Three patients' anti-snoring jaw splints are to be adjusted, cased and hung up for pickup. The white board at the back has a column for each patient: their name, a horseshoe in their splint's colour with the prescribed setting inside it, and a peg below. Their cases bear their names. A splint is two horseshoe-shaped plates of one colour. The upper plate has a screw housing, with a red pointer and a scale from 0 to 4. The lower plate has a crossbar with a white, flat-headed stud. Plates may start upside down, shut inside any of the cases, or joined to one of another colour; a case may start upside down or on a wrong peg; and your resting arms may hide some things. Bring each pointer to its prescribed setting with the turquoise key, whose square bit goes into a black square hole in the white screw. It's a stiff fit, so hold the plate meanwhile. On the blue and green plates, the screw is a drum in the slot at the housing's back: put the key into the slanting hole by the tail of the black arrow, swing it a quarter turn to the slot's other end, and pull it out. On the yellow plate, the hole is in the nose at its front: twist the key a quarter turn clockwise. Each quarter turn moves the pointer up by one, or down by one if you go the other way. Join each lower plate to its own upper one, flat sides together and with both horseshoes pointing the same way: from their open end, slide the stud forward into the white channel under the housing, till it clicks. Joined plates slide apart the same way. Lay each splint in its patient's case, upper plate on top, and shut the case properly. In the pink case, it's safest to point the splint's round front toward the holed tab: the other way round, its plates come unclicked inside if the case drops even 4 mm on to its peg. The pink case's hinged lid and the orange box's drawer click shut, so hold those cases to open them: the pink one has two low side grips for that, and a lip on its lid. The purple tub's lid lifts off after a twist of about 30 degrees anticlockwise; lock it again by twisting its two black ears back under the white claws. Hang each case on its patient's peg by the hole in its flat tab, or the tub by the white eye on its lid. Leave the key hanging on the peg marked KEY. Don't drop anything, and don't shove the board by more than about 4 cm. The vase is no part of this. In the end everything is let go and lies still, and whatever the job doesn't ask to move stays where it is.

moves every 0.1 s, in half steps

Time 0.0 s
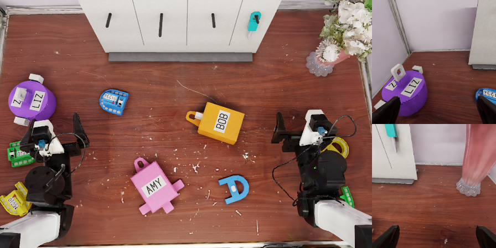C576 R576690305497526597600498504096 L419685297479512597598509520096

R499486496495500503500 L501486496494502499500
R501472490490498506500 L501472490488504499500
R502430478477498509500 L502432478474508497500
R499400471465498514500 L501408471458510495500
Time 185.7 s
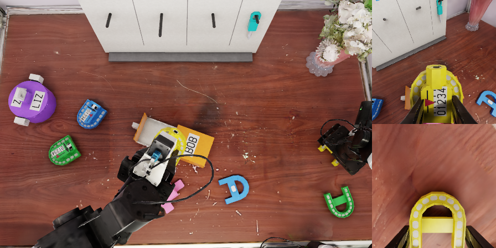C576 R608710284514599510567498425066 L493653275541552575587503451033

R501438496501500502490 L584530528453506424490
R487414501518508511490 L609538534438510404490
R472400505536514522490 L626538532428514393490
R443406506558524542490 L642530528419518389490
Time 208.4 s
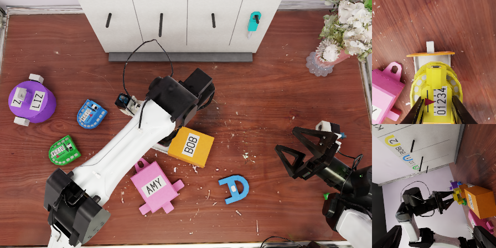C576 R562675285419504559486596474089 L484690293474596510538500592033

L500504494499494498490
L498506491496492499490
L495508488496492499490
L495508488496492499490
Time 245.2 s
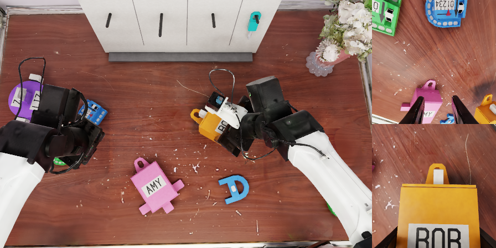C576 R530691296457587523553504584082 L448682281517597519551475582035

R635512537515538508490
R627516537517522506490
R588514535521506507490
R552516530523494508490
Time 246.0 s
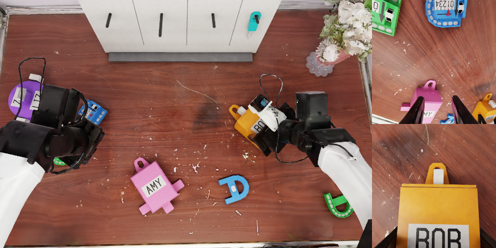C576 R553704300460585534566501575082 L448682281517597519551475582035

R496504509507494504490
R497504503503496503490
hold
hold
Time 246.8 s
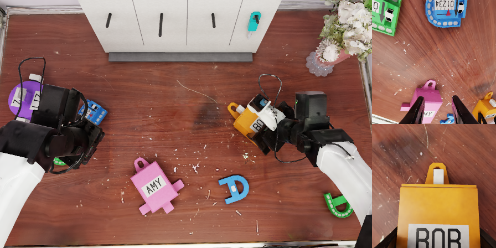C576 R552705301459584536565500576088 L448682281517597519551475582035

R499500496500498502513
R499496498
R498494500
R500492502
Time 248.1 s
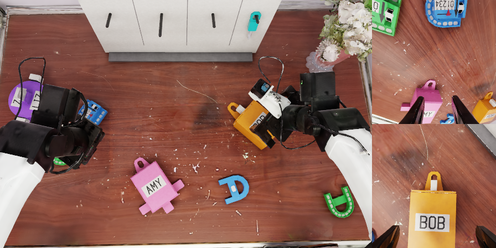C576 R550688305466589530563498578095 L448682281517597519551475582035

R472520503447506441500
R504558476453512451500
R523554473468512465500
R526526480485510478500
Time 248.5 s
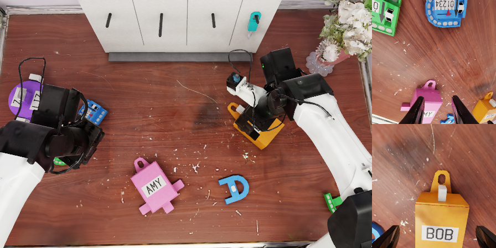C576 R545694305484598511562502578095 L448682281517597519551475582035

R520508493495508486500
R513504499496506491500
R512504501498506491500
R510504501498504493500
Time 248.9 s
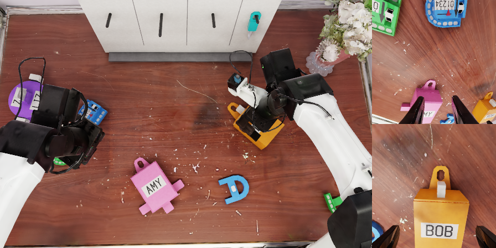C576 R547694305486599510563501577095 L448682281517597519551475582035

R508504502500504494500
R506502501499504496500
R503502503
R503502503
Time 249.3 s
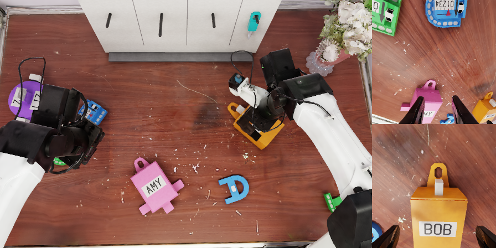C576 R548695305489599510565500576095 L448682281517597519551475582035

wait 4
R498500501
R498504501
R498512501
R498520501
R498532501
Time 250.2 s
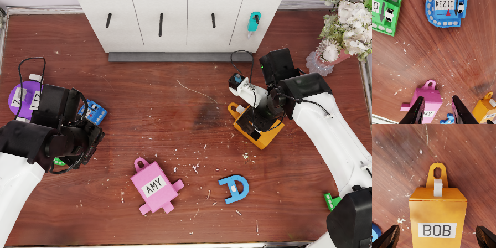C576 R548695305489599510565500576095 L448682281517597519551475582035

R496542501
R499538498
R499536498
R496532501
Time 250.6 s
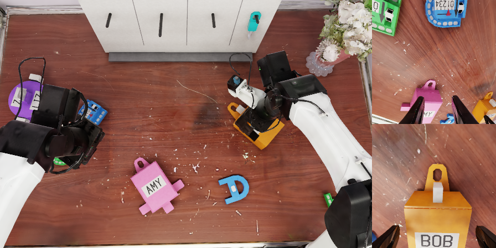C576 R547699305489599510565500576095 L448682281517597519551475582035

R496532501
R497528497
R497528497
R497526497
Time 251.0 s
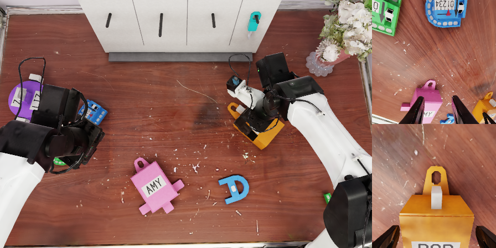C576 R547702306489599510565500576095 L448682281517597519551475582035

R497526497
R497526495
R496524493
R496520493
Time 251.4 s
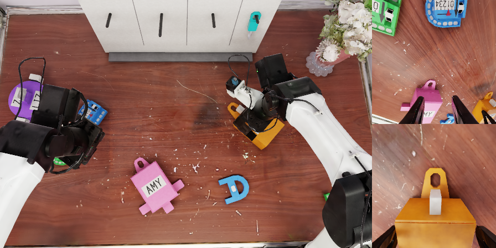C576 R547704306489599510565499576095 L448682281517597519551475582035

R498518493
R496516493
R498516491
R498516491
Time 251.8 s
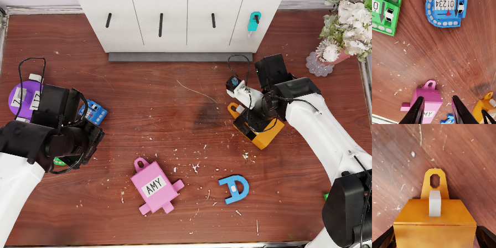C576 R547704307489599511566499576095 L448682281517597519551475582035

R496516491
R498510493500498500460
R497506497502500500460
R498502500502500500460
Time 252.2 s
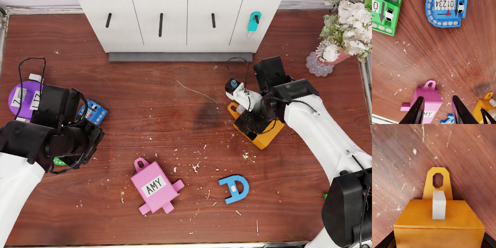C576 R547706306489599510565500576082 L448682281517597519551475582035

R499502498502500500460
R498502500502500500460
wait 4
R499496498
R499488498
R498462500
R498434500
R495400505510500501490
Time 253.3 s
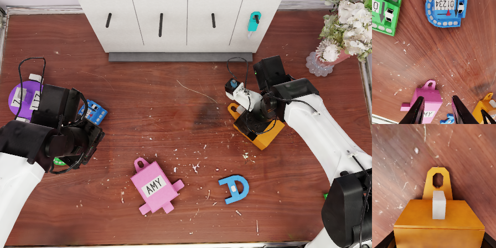C576 R547704305489599508565500576082 L448682281517597519551475582035

R489374512522502502490
R476368521553506501490
R464370528580510504490
R453382540605520510490
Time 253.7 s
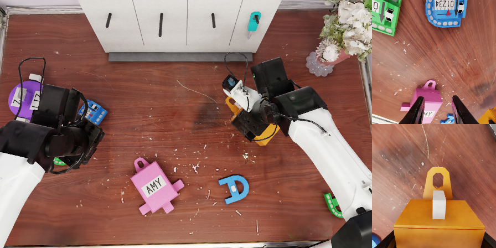C576 R542691304490595529565484574082 L448682281517597519551475582035

R447390563621528520490
R442390588629536535490
R438376606638542550490
R432366615639546569490
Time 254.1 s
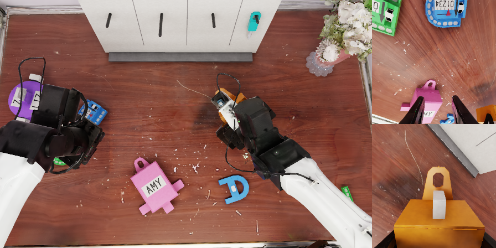C576 R534690306488573568573460556082 L448682281517597519551475582035

R426354613644548584490
R420358610641550602490
R417372599640550616490
R428382589628546615490
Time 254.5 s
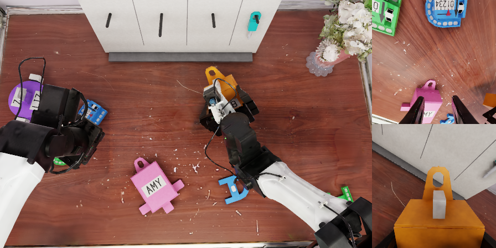C576 R524688317487539591586460530082 L448682281517597519551475582035

R439380584619542617490
R462380569604534603490
R479378559587528588490
R497378534567520569490
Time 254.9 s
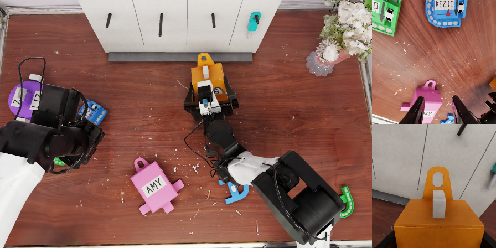C576 R517689326492508599597479510082 L448682281517597519551475582035

R513378514551514550490
R515378506540510539490
R509396504533506531490
R507412506527504525490
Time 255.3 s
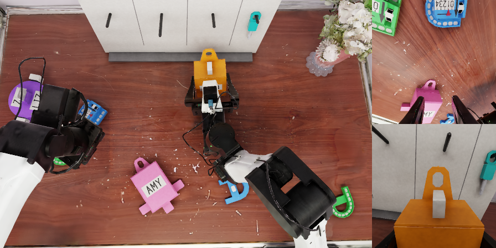C576 R518684327495498600599488505082 L448682281517597519551475582035

R505416505525504523490
R505426503522504520490
R506440501519502515490
R504456499514502510490
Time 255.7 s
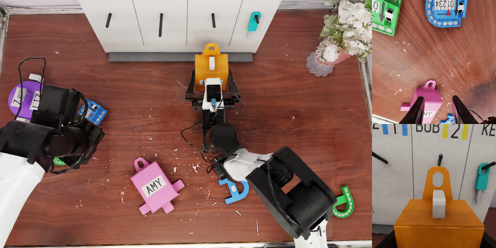C576 R518677328497489599600495502082 L448682281517597519551475582035

R502470499509500506490
R502484500
R500496500
hold
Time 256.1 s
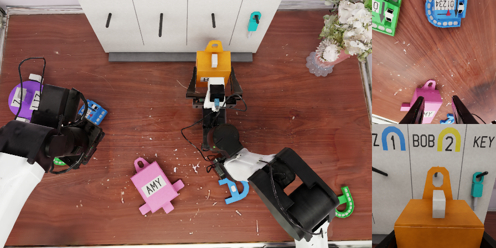C576 R519673328499485599600499501082 L448682281517597519551475582035

R498508501
R498508501
R498508501
R498508501
R498508501
R498508500
R496508499
R498506500
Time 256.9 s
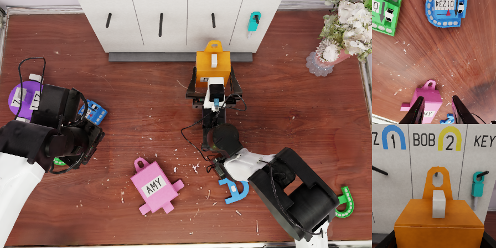C576 R518673328498486599600498502082 L448682281517597519551475582035

R500506500
R500504500
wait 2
R501496502
R500492506
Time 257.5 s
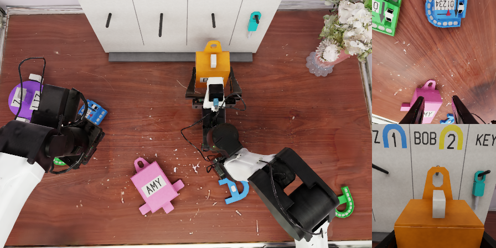C576 R518674328498487599600497502082 L448682281517597519551475582035

R498478514
R497460522
R499454529
R501458529
